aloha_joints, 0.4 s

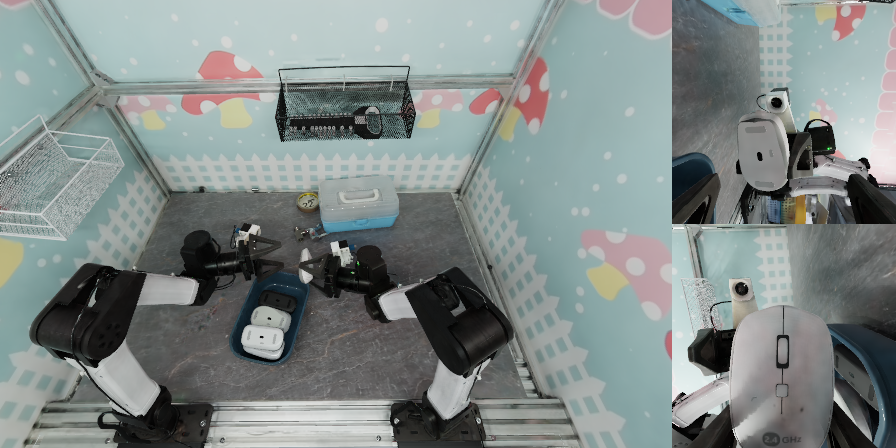R joints 28 103 36 53 -46 84, 314 -5 138, 26 95 -17, -11 -15 -98, 59. L joints -12 105 40 56 66 -82, 348 75 165, 21 -97 -7, 1 -7 100, 92. Camera -53 -78 797, 63 0 -78, 0 -100 0
[-0.211, 1.837, 0.698, 0.980, 1.147, -1.423, 0.99, 0.483, 1.804, 0.636, 0.924, -0.809, 1.463, 0.63]

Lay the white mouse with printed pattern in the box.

[-0.268, 1.888, 0.695, 1.175, 1.034, -1.587, 1.00, 0.494, 1.851, 0.650, 1.187, -0.830, 1.570, 0.19]
